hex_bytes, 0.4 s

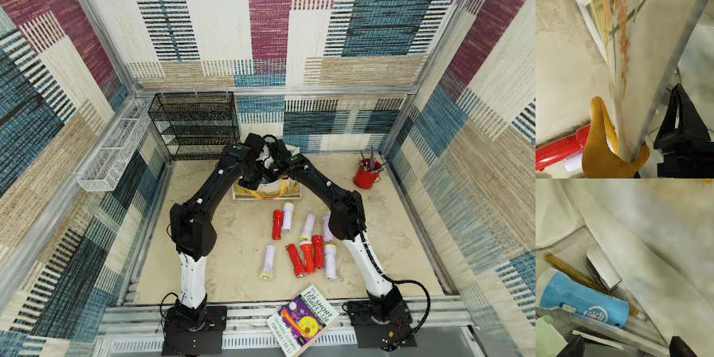R -14 748 656, -39 74 55, 59 -26 77, 60. L -55 685 537, 14 94 32, 38 -35 86, 4. Camera 880, -1 78 63, 100 2 0

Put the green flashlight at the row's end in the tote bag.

A068E033678F95DBF2573800800800800800800FFF
